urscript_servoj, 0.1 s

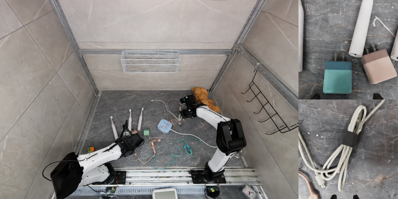R joints 13 102 71 -35 6 -5, 410 -225 84, 42 -1 -91, 27 -95 13, 17. L joints -49 65 29 -31 -40 -57, 226 204 74, 67 19 -72, 28 -96 1, 54. Camera -121 67 886, 65 -1 -76, -1 -100 1
servoj([0.2346, 1.7718, 1.2344, -0.6043, 0.1129, -0.0956]) # right
rq_move(209) # right
servoj([-0.8555, 1.1265, 0.4979, -0.5388, -0.6991, -0.9977]) # left
rq_move(109) # left

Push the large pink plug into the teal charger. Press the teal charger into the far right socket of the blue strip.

servoj([0.2887, 2.0491, 1.6569, -1.1403, 0.0639, -0.2079]) # right
rq_move(214) # right
servoj([-0.8603, 1.1262, 0.5114, -0.6033, -0.7501, -1.0753]) # left
rq_move(110) # left
